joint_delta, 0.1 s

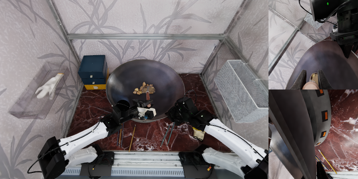R joints 34 59 44 -38 -9 94, 226 -128 163, 43 46 -78, -70 -37 -61, 6. L joints -48 63 40 18 10 51, 227 -13 299, 50 -86 -10, -58 -25 -77, 19. Camera -117 70 881, 60 1 -80, 1 -100 -1

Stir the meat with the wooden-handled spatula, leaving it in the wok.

R500500500500500500494 L496471538464465494481
